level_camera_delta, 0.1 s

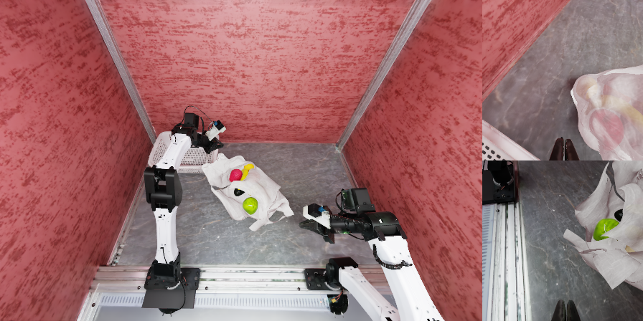R 223 647 252, -78 60 20, 22 -4 98, 0. L -89 678 659, 70 62 37, 49 -3 -87, 0. Camera 883, 1 77 64, 100 -1 0

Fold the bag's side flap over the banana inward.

R495519480496482500500 L510537493501508502500
